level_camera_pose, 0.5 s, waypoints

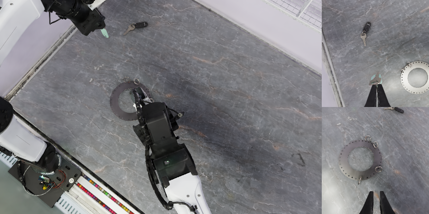R -29 655 168, -21 73 64, 88 -15 46, 11. L -171 584 408, 32 92 24, 63 -1 -78, 1. Camera 769, 0 96 27, 100 0 0
R493664292479573564588485546011 L457646352532592524563499422001

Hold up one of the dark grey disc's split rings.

R486672289487593534596504527011 L457646352532592524563499422000
